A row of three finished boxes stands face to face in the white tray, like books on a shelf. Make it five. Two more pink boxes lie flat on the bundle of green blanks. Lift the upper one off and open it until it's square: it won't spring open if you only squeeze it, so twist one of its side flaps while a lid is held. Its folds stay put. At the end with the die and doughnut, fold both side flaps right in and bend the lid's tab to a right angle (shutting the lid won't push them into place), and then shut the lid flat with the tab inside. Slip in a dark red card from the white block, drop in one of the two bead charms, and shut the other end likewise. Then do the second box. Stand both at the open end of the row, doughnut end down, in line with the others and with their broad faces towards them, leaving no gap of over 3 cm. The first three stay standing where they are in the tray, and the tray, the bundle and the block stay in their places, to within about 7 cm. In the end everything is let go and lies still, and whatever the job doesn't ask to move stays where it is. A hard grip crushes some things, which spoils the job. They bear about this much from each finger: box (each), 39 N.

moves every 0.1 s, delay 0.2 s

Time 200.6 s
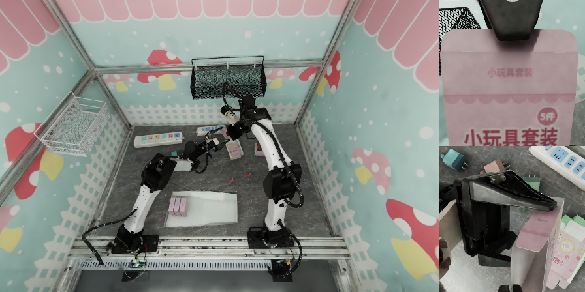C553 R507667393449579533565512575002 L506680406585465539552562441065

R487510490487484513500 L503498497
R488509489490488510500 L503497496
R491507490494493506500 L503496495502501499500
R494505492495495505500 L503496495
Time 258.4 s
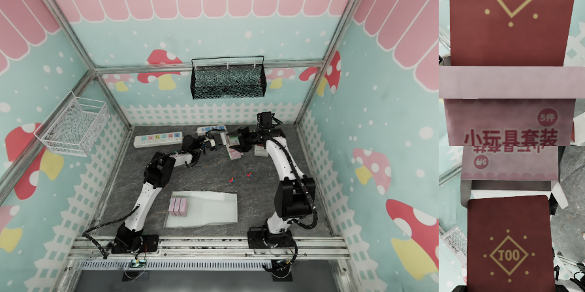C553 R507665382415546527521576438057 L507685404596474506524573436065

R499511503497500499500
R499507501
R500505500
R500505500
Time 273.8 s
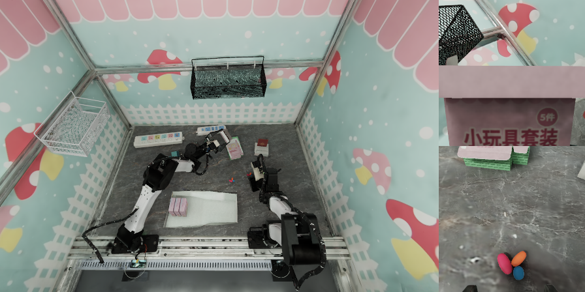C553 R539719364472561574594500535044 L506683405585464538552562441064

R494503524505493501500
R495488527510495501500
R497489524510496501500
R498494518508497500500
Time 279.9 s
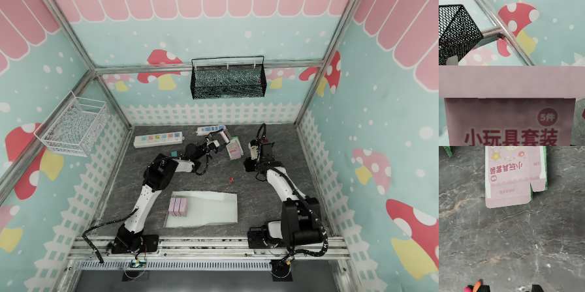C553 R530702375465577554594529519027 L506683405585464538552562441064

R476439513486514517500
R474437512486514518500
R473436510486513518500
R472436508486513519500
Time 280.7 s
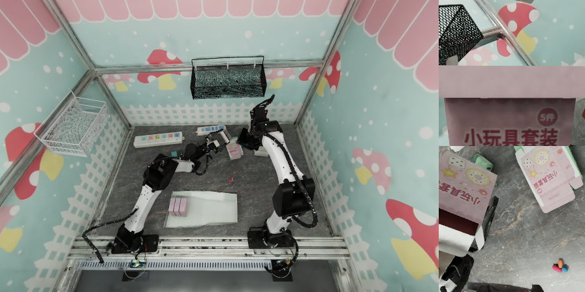C553 R519670384459584536581552473027 L506683405585464538552562441064

R477480507485511518500
R480487506489508516500
R482487508494507514500
R484483510499505513500
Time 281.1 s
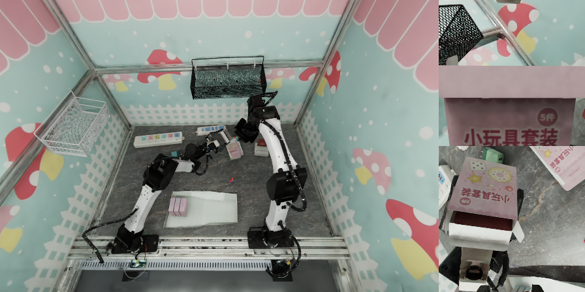C553 R515666386454585526571553454027 L506683405585464538552562441064

R485481512502504512500
R485482514503503511500
R485483515503503511500
R486483515503503511500
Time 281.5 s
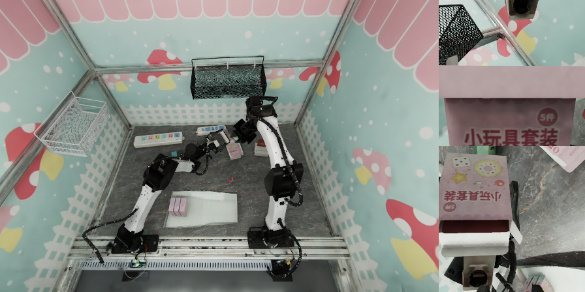C553 R513669386450584520564551443027 L506683405585464538552562441064

R487481514505502510500
R489479512507501509500
R491477511508500508500
R491477511509499507500
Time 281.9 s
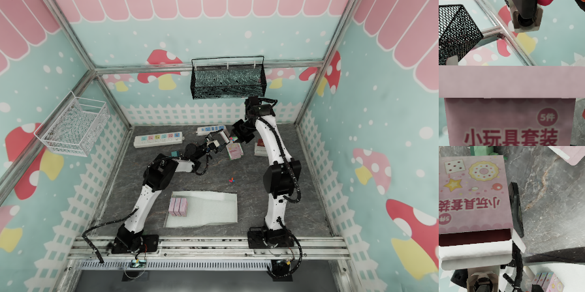C553 R511671387448584517559550437027 L506683405585464538552562441064

R492477511510499507500
R492477511510499506500
R493480511509499505500
R495483508507499504500
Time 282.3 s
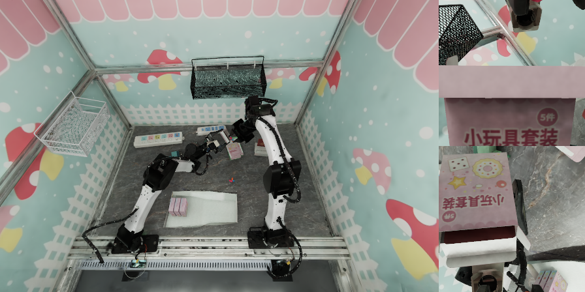C553 R510669388446582519558552437027 L506683405585464538552562441064

R497490505505499502500
R499497502
hold
hold
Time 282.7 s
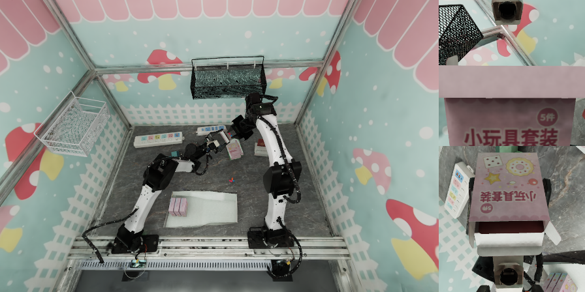C553 R509665390443579523556558441027 L506683405585464538552562441064

hold
hold
R499505504500501501500
R498509508501502501500
R497513512501502502500
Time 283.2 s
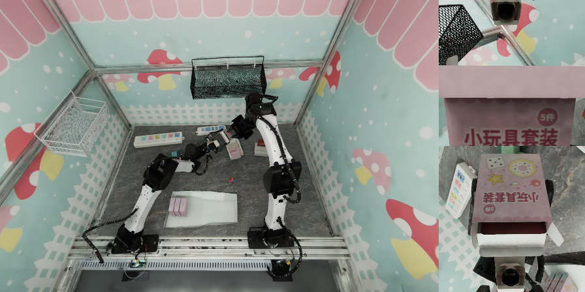C553 R509665391443578524556559442027 L506683405585464538552562441064

R496513512501502502500
R496508510
R497508508
R497510507
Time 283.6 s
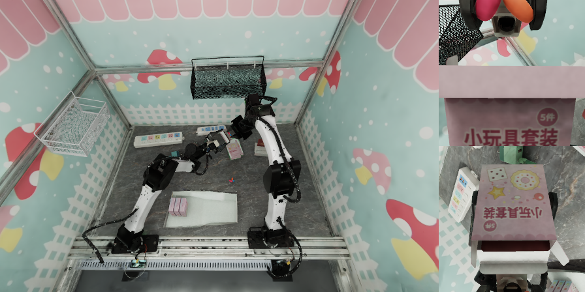C553 R508668394442577526555560442027 L506683405585464538552562441064

R497511505
R497513505
R497515506497501500500
R497516505496501500500
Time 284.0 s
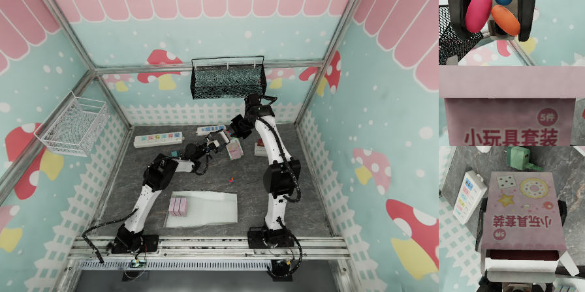C553 R508667396442576528554562443027 L506683405585464538552562441064

R497518505496501500500
R497518505496500500500
R497517505496500500500
R497515504497500500500
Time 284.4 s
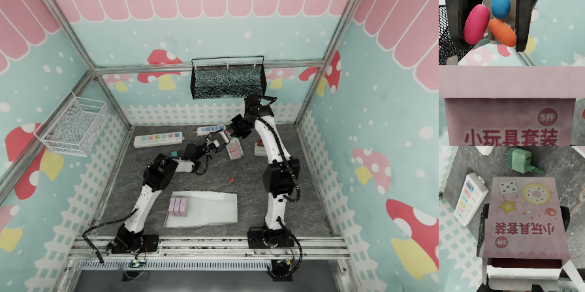C553 R508668397441576529553563443027 L506683405585464538552562441064

R497512502
R498510501
R498510500
R498509500
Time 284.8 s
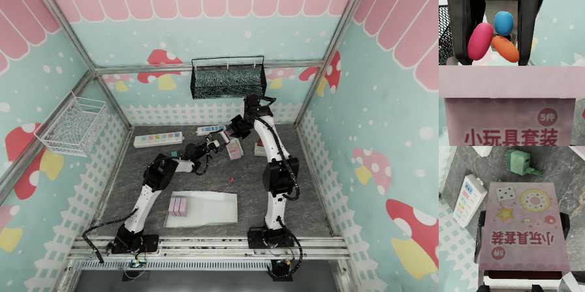C553 R508670398441576528553562443027 L506683405585464538552562441064

R498508500
R498506500
R499505500
R499503500
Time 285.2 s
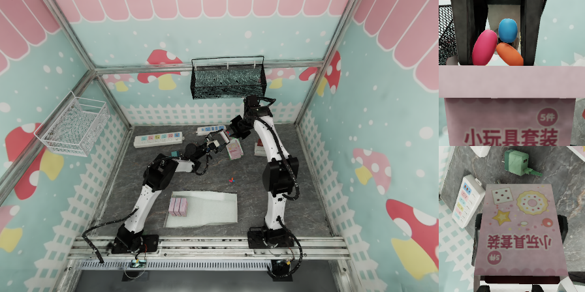C553 R508671398441576528553562442027 L506683405585464538552562441064

hold
hold
hold
hold
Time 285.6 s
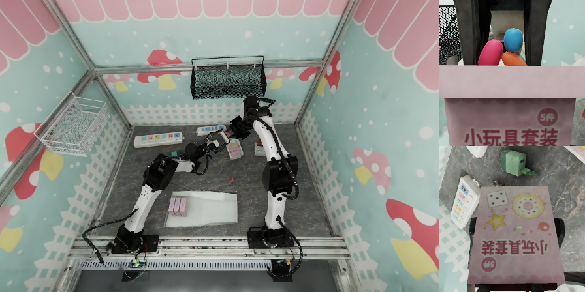C553 R508673398442577527553561441027 L506683405585464538552562441064

R500499500500500500514
R500499500500500500509
hold
hold
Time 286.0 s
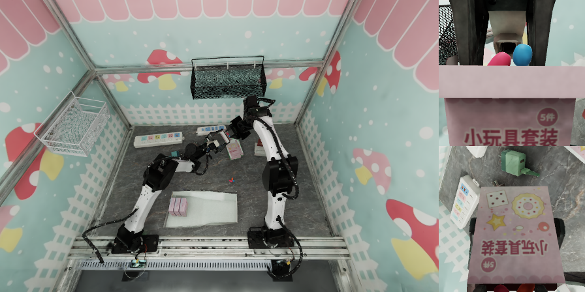C553 R508673398442577527553561441035 L506683405585464538552562441064

hold
hold
hold
hold
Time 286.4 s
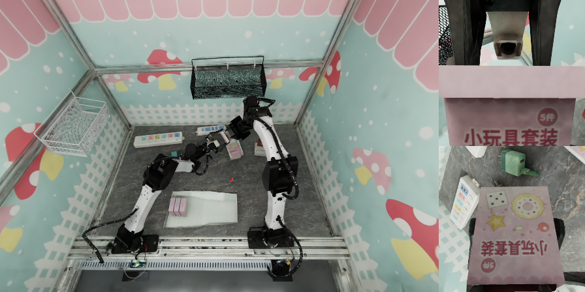C553 R508673398442577527553561441037 L506683405585464538552562441064

hold
R502495494503503497500
R503490489505506494500
R506487485508509491500
R508480483512511490500
R509480490511509492500
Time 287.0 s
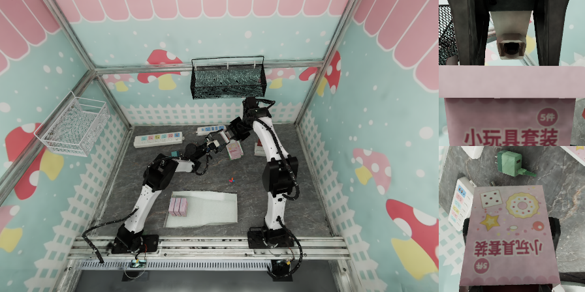C553 R507674397444578527553559439037 L506683405585464538552562441064

R509484498509507494500
R508492504506505496500
R506497503504504497500
R505496502504503498500
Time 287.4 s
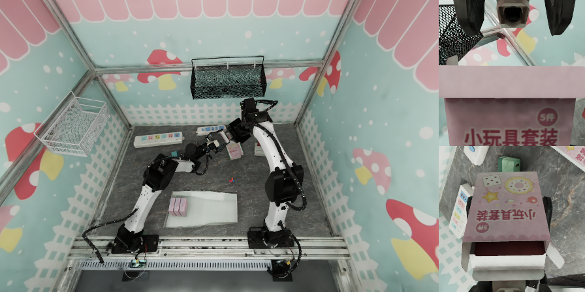C553 R508669393451579535553560440037 L506683405585464538552562441064

R504496502504502498500
R503496500504502498500
R502494499503501499500
R501494499
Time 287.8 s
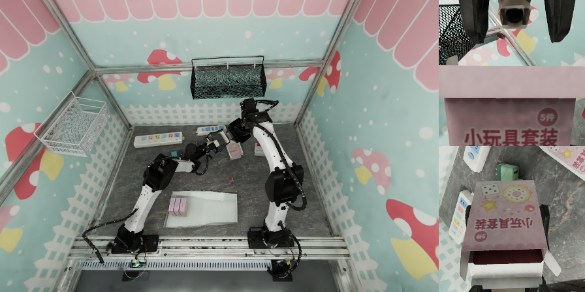C553 R509670394453580538553560440037 L506683405585464538552562441064

R500496500
hold
hold
R499499500500500500540
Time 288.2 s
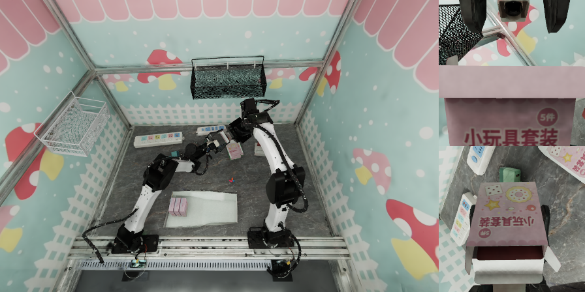C553 R509669393453579539553560440037 L506683405585464538552562441064

R500499500500500500540
R500499500500500500539
R500499500500500500517
R500499500500500500509
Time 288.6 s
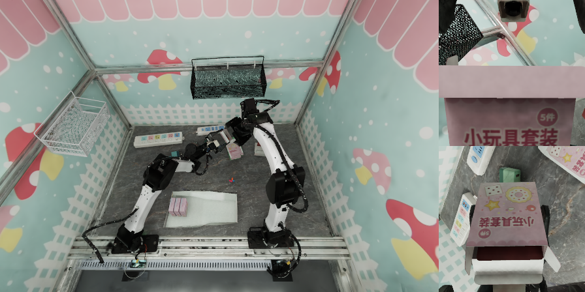C553 R509669393454579539553560440079 L506683405585464538552562441064

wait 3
R499502500
R498506500501499499500
R497507500
R498507500
R500507499
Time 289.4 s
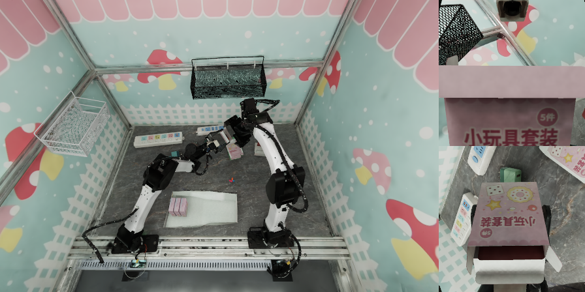C553 R509669393453579540553561441092 L506683405585464538552562441064

R501506499
R501506499
R501506499
R501505499
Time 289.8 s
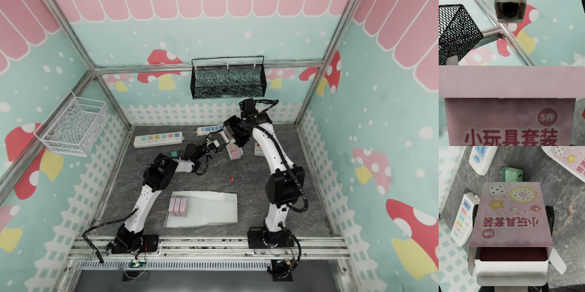C553 R508669393454579540553561442092 L506683405585464538552562441064

R501502499
hold
hold
hold
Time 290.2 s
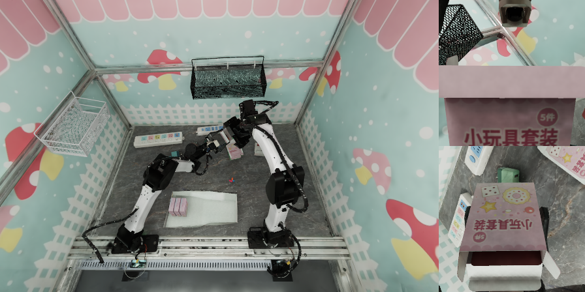C553 R509670393454580539554560441092 L506683405585464538552562441064

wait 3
R499504502
R499507505
R498509507
R498510508
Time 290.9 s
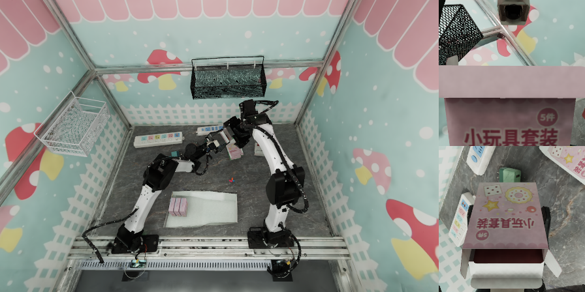C553 R509670393454579540554561442092 L506683405585464538552562441064

R498510508
R498513508
R498515509
R498517509497501500500
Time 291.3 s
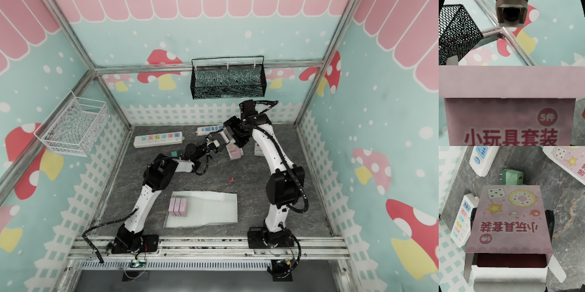C553 R508670394453578541554562443092 L506683405585464538552562441064

R498516508496501500500
R498516507496500500500
R498514506496500500500
R498513505497500500500
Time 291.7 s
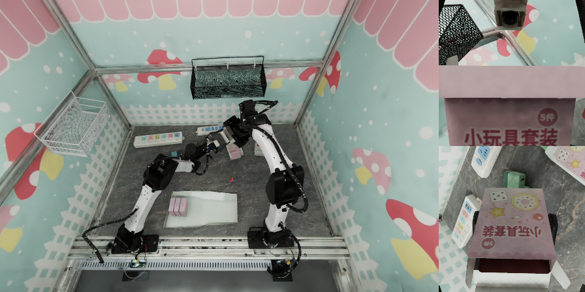C553 R508671395453578541554562443092 L506683405585464538552562441064

R497512504497500500500
R497511504497500500500
R498511504497500500500
R499507502
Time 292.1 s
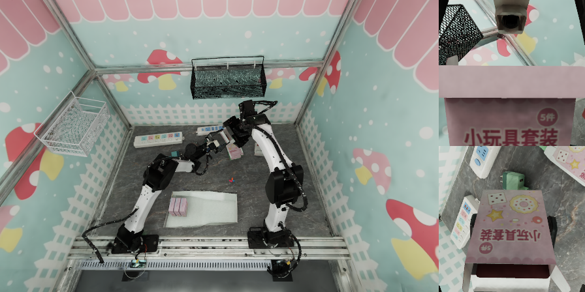C553 R508672396453578541554562443092 L506683405585464538552562441064

hold
R499497500
R499497500
R499497500
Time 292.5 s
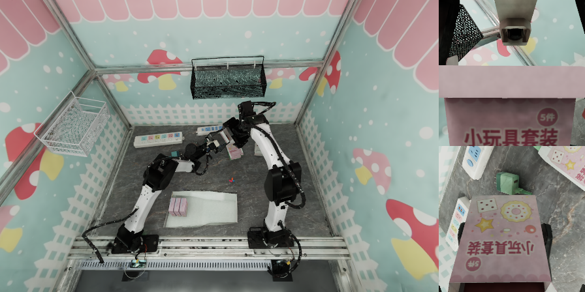C553 R508675396454580539554560441092 L506683405585464538552562441064

R499497500
R499497500
R499498500
R500497500
R500498500
R500498500
R500498500
R500498500
R500498500
R500498500
R500498500
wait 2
R500498500500500500476
R500498500500500500476
R500499500500500500487
hold
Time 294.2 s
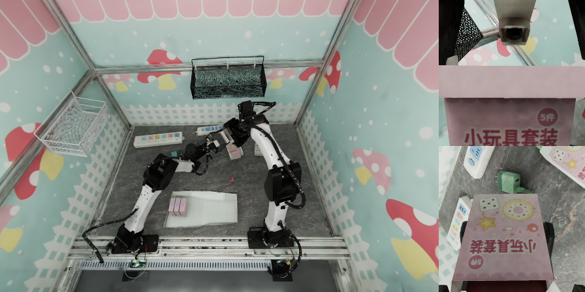C553 R507674397453579540554561442070 L506683405585464538552562441064

R501503499
R501503499
R501501498
R500499497
R501497496
R501495495
R501494496
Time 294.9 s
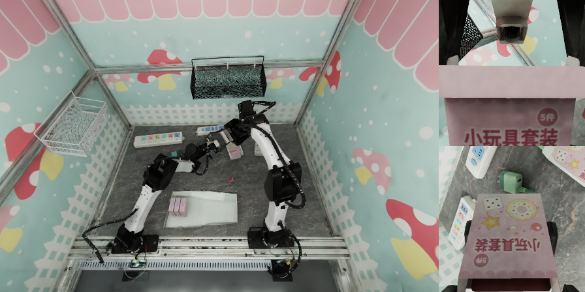C553 R507674397453579540554561442069 L506683405585464538552562441064

R500493498
R500494498
R500496499
hold
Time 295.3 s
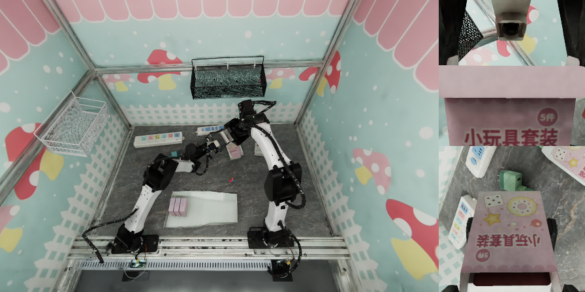C553 R508672396453579540554561442069 L506683405585464538552562441064

hold
R499499501
R497498503
R497499503
R497501504
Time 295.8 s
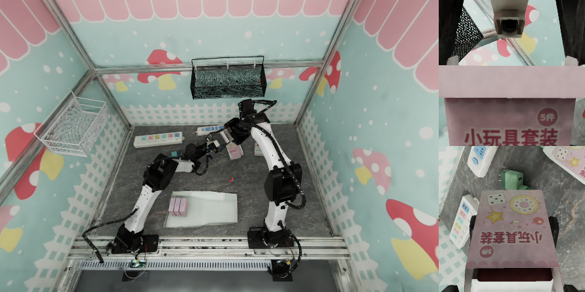C553 R508671396453579539553561441069 L506683405585464538552562441064

R498503503
R498503503
R498503503
R498503503
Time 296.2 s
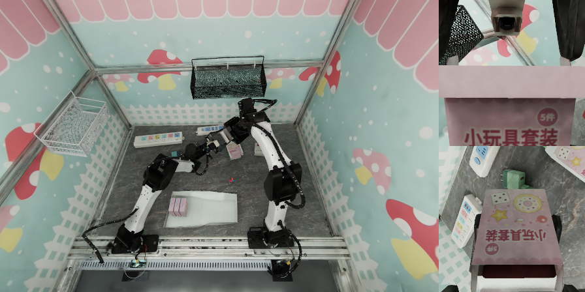C553 R507671396453579540553561441069 L506683405585464538552562441064

R498503502
R499503502
R500502501
hold
